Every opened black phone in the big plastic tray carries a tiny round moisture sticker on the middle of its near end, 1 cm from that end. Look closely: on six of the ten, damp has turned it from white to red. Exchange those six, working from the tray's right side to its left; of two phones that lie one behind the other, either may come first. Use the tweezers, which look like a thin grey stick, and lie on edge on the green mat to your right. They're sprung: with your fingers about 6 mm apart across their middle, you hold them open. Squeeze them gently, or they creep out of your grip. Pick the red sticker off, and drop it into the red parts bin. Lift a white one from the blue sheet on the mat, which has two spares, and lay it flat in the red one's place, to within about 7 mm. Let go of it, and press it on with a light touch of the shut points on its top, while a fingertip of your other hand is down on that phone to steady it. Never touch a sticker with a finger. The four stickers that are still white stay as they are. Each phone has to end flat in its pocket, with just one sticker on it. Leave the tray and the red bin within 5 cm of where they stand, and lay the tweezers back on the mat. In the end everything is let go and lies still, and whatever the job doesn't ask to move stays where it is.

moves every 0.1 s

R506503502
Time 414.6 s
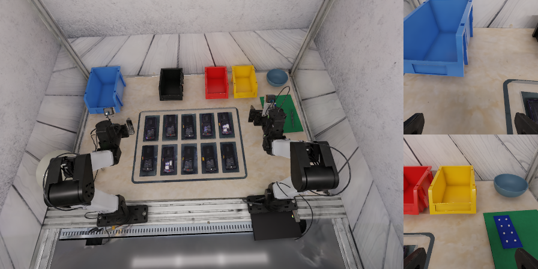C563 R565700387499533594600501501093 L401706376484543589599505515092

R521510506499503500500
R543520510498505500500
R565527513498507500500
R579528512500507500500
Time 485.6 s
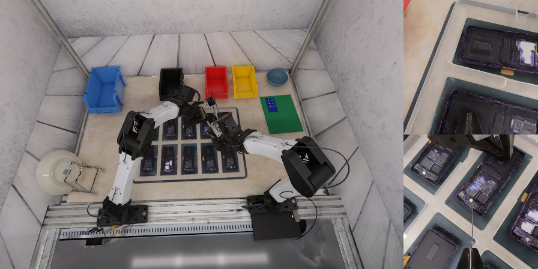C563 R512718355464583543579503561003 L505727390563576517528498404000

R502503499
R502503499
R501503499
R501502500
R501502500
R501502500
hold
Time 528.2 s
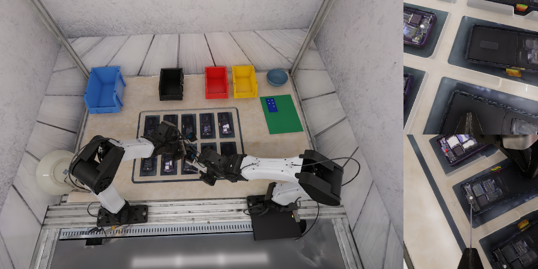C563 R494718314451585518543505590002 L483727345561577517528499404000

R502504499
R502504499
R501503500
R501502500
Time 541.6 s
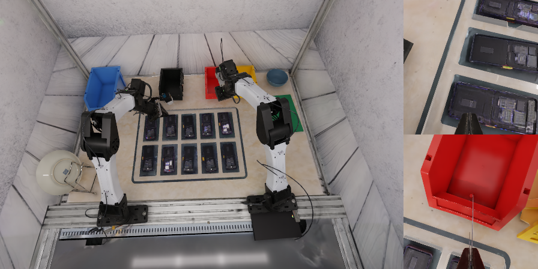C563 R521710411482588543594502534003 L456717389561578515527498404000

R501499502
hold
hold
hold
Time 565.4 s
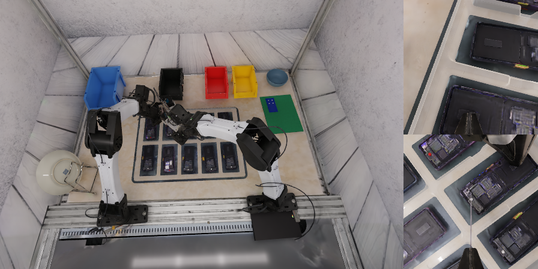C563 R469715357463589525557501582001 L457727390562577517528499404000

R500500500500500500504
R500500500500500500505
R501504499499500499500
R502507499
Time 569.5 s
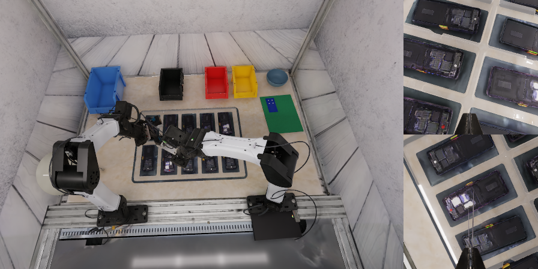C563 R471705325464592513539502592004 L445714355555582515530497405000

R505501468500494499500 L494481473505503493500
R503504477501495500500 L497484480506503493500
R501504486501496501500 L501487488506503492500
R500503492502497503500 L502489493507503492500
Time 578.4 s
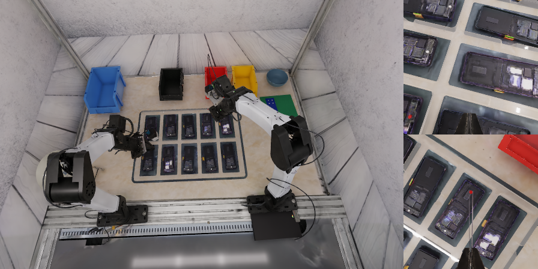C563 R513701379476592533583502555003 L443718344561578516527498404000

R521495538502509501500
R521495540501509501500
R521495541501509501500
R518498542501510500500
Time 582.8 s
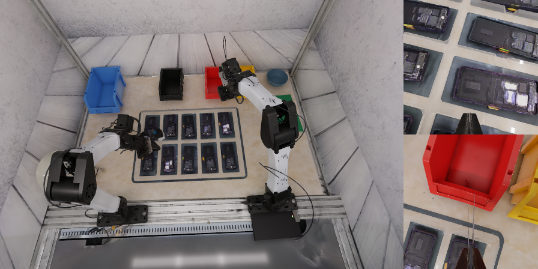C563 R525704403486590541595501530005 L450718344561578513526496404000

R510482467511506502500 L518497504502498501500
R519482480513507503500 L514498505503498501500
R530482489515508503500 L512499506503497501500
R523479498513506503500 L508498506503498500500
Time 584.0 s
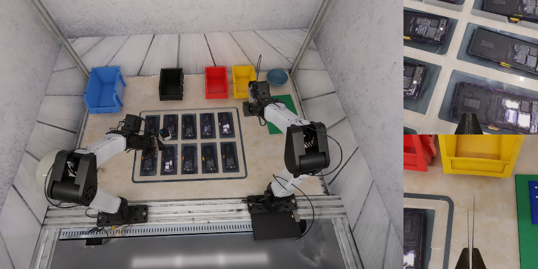C563 R555708390497583556600499508005 L455718345561578516528497404000

R526481505512502501500 L500498501
R526482506513501501500
R533484503513502501500
R527484503512501501500
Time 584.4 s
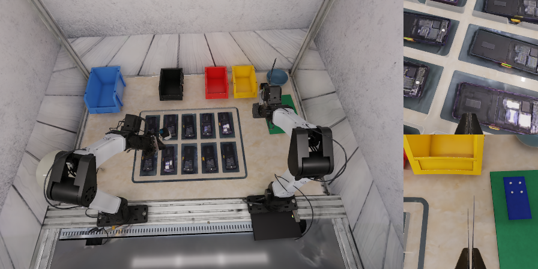C563 R567710389500580560600499501005 L455718345561578516528498404000

R526482505512501501500
R527482506513500500500
R533483505514501500500
R526483505512501500500
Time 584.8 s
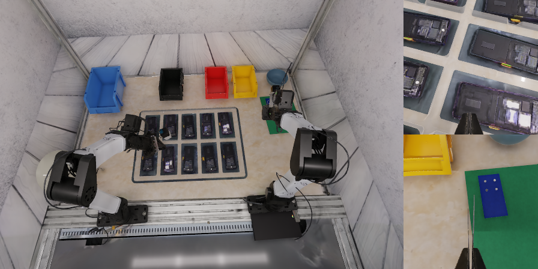C563 R578711388504577564600499495005 L455718345561578516528498404000

R525482506512500500500
R527482507513500500500
R534485505514501500500
R527486505511501499500
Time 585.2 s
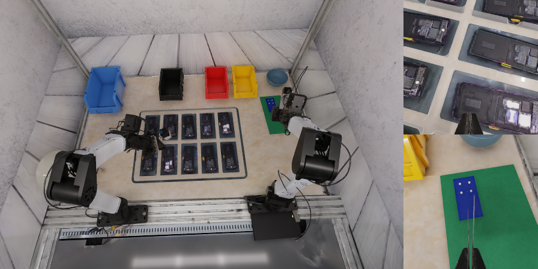C563 R588711388507573568599500490005 L455718345561578516528498404000

R524490506511500499500
R525496506511500499500
R528503503511500499500
R523503502508500499500
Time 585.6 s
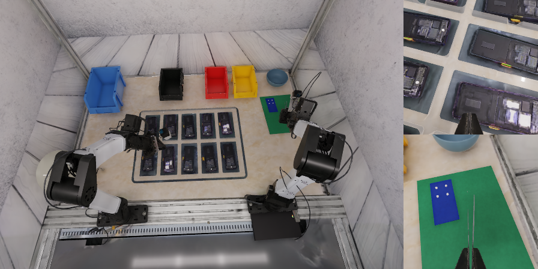C563 R600714386512569572598501483005 L455718345561578516528498404000

R513503504509498498500
R506502507509497498500
R505506505508497498500
R506506504507498499500
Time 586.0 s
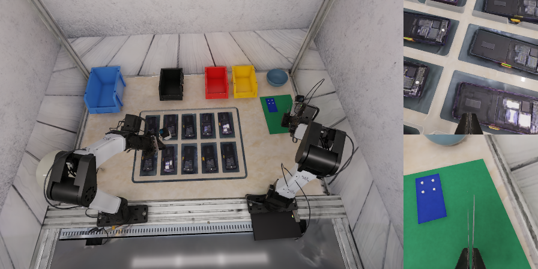C563 R603719385513567573598502481005 L455718345561578516528498404000

R505498505507498498500
R502495507507497498500
R499495507507497498500
R498499505506497499500
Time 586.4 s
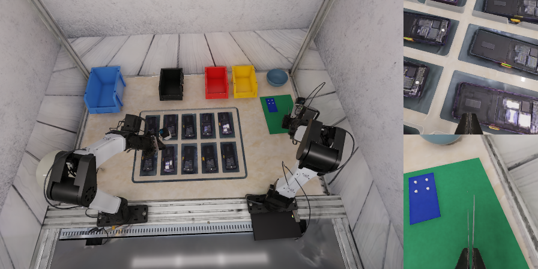C563 R604721385514565575598502481005 L455718345561578516528498404000

R497501503505497499500
R498500503504497499500
R498499504505497499500
R498497505505497499500
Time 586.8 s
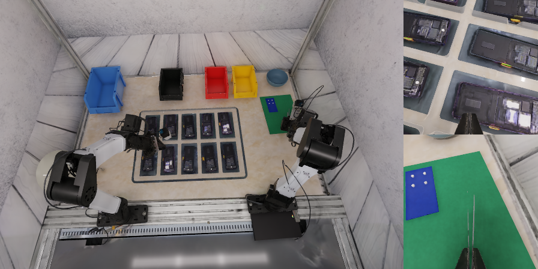C563 R604724384513565575598502481005 L455718345561578516528498404000

R498495505504497499500
R498492506504497499500
R498491506504497499500
R498491506504497499500
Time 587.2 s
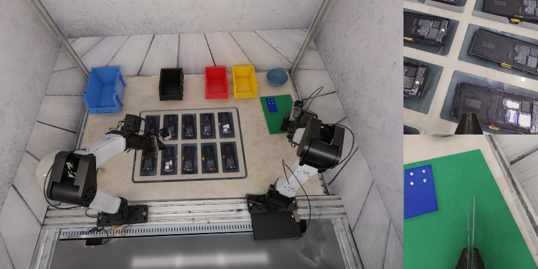C563 R604725384513565575598502481005 L455718345561578516528498404000

R498491506504497499500
R499492505504497499500
R499494504503498499500
R500495502
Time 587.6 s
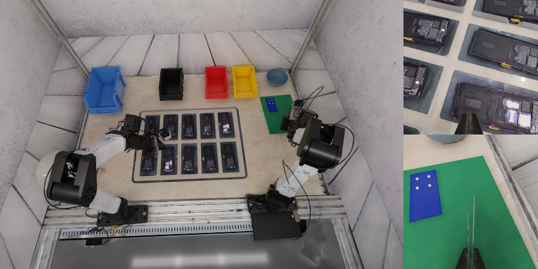C563 R603723385512562577599502483005 L455718345561578516528498404000

R500497501
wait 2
R500503500
R500507500
R500510500
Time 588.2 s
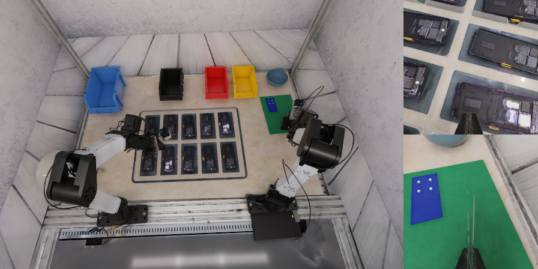C563 R603723386512561579599502483005 L455718345561578516528498404000

R499514499
R499517498
R499516498
R499514499
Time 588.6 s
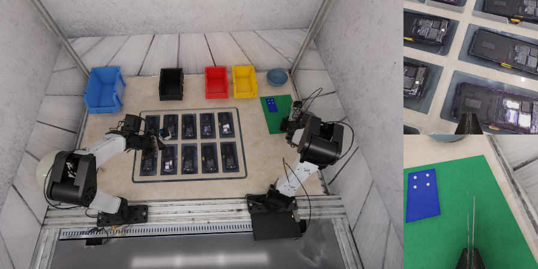C563 R603726386512561578599502483005 L455718345561578516528498404000

R499511499
R499508499
R499507498
R498508498
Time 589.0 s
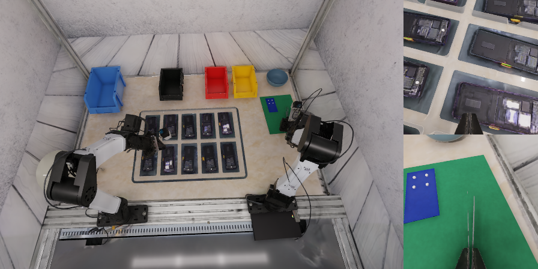C563 R603726386512560579599501483005 L455718345561578516528498404000

R498508498
R498508498
R498507498
R499505498
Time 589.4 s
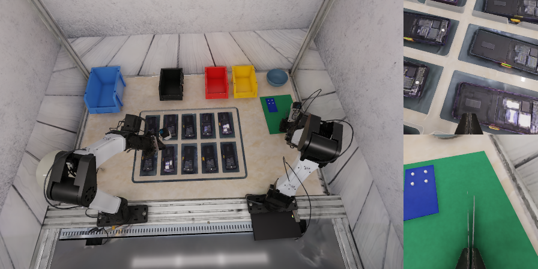C563 R603728386512561578599502483005 L455718345561578516528498404000

R500503499
R500502499
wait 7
R500501500500500500525
R499500500500500500525
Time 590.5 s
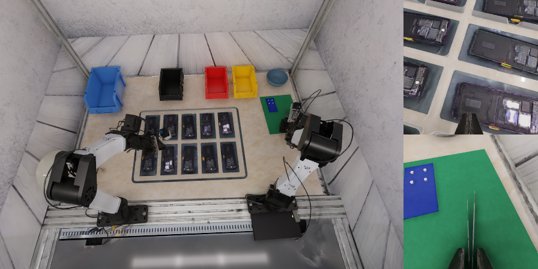C563 R603728386512561578599502483022 L455718345561578516528498404000

R501493504502500499514
R504485509504500498500
R507474514507500497500
R509463519510500495500
R509464518510500495500
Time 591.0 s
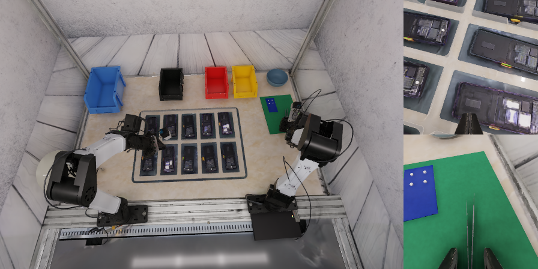C563 R604727387512560579599501483029 L455718345561578516528498404000

R507467515509500496500
R506473512507500497500
R505475511506500497500
R505475511506500497500
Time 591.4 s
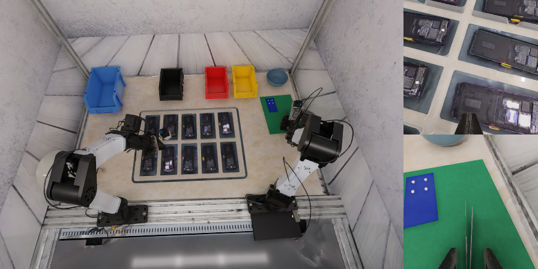C563 R604726388513559580599501483029 L455718345561578516528498404000

R505476510506500497500
R504480509505500498500
R502489505503500499500
R500498501
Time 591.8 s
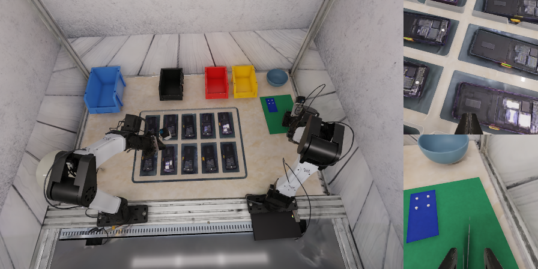C563 R606719391514554583599499483029 L455718345561578516528498404000

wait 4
R499502499
R499504498502501500500
R498506497505501500500
R496508494508502499500
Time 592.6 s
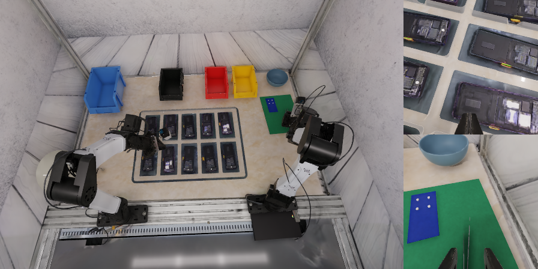C563 R605719390515551584599499483029 L455718345561578516528498404000

R495510492509502499500
R495510492510502499500
R495506493511502499500
R496500494511502499500
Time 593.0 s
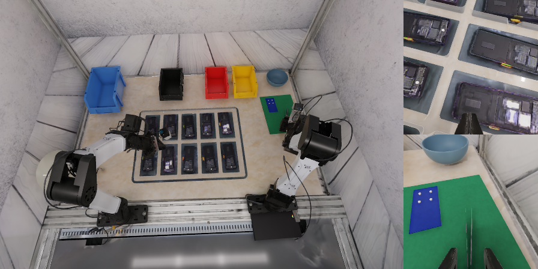C563 R604722387517545588598500481029 L455718345561578516528498404000

R497498496509502499500
R498497499506501499500
R499500501504501500500
R498504500
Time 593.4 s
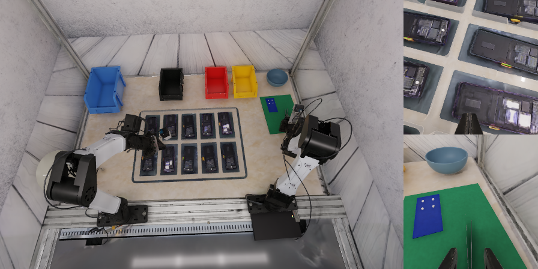C563 R604719387518538591598501480029 L455718345561578516528498404000

R497508498
R497510498
R497509497
R498506498
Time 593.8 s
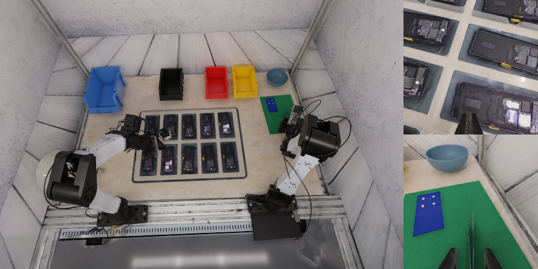C563 R603721386518538591598502480029 L455718345561578516528498404000

hold
hold
hold
hold
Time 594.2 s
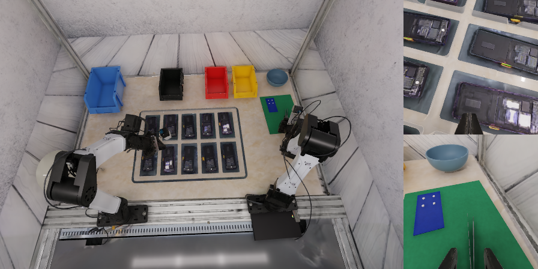C563 R603721386518538591598502480029 L455718345561578516528498404000

R501506500499498500488
R502511500499497500488
R503513501500496500493
R502507502501496499500
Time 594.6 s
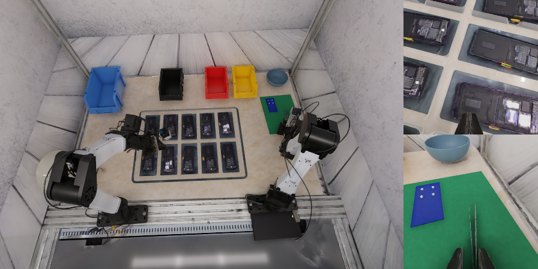C563 R602726385516541590598503481018 L455718345561578516528498404000

R504501503502497498500
R504497505503498497500
R504500505503498498500
R504503504502498498500
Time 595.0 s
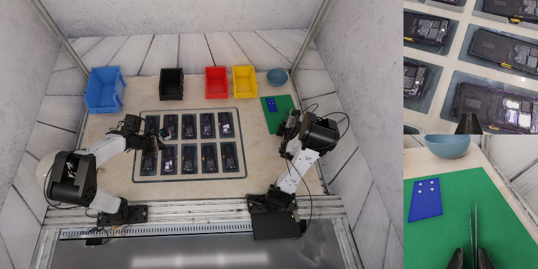C563 R602728385516540590598503482018 L455718345561578516528498404000

R504502504503498498500
R504501503
R504501502
R503501501
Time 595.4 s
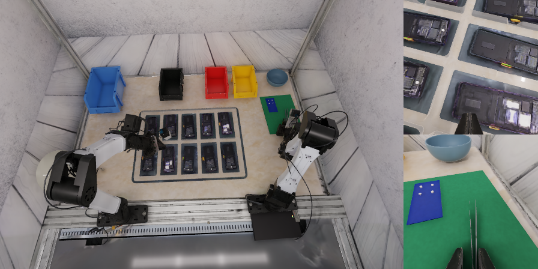C563 R602728386516538591598502482018 L455718345561578516528498404000

R503502501
R504502501
R504501501
R503501501
hold
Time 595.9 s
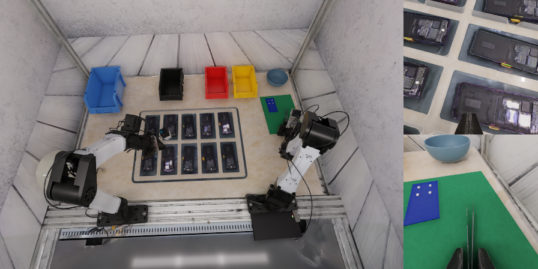C563 R603728386515538591599501483018 L455718345561578516528498404000

hold
hold
hold
hold
R500501500499500500491
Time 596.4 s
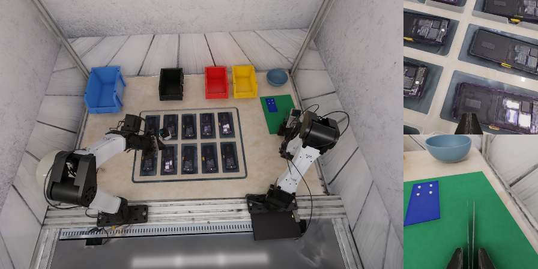C563 R603728386515538591599501484016 L455718345561578516528498404000

R500500500500500500491
R499500500500500500492
hold
hold
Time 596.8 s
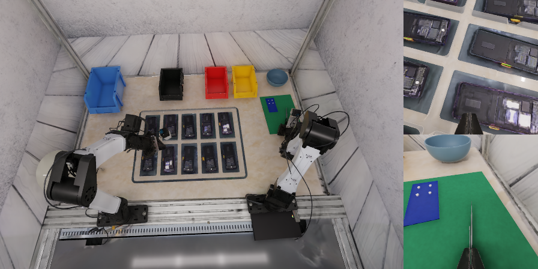C563 R604728387515538591599501484003 L455718345561578516528498404000

hold
hold
hold
R500500499500500500496
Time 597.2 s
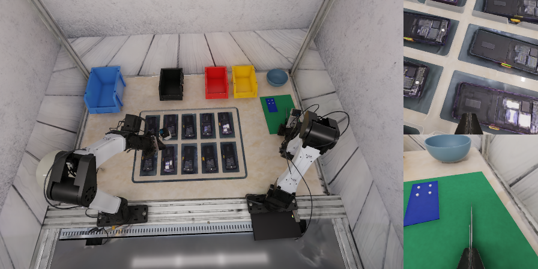C563 R604728387515538591599501484002 L455718345561578516528498404000

hold
R500500499500500500505
R499500499500500500505
hold
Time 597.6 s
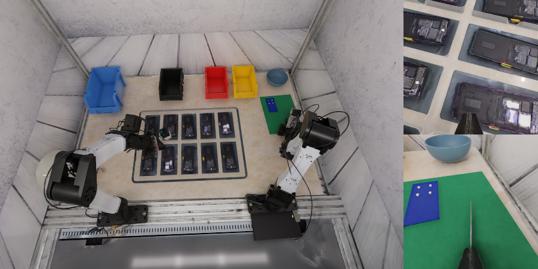C563 R603728387515538591599501484002 L455718345561578516528498404000

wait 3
R502495503502500499500
R503489506504500498500
R505481511506500497500
R507473515508500496500
R500462517503500497506
R493452518498500498506
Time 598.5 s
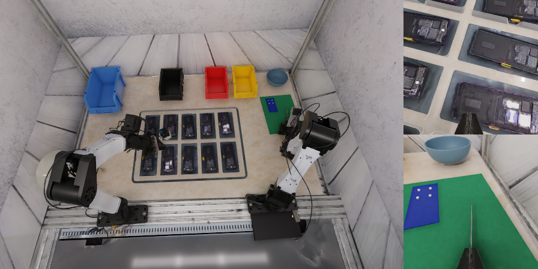C563 R603725388515538591599501484004 L455718345561578516528498404000

R482449520492500500500
R475458519485500502500
R472479515478501505500 L507502501
R472493509472503506500 L513504501
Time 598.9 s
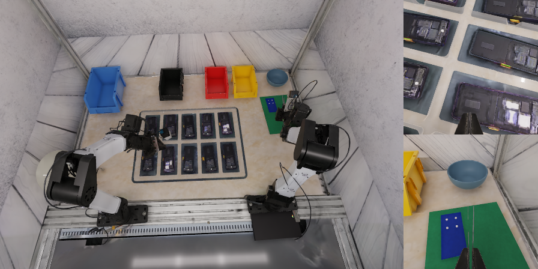C563 R594709396510545589599499489005 L456718345561578516527498404000

R473502506471503507500 L512509502
R474504505471504506500 L506514503
R484502500479504504500 L499513504
R491509500480504504500 L498513504
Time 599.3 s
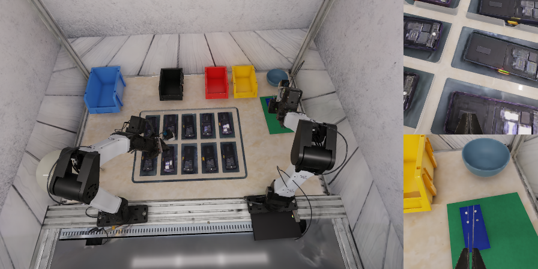C563 R585708399507565575599501489005 L459721344562577514526497404000

R495518499480504504500 L498512505
R497515502483503503500 L498510505
R496513502488502502500 L498510504
R498510501492502501500 L498508504
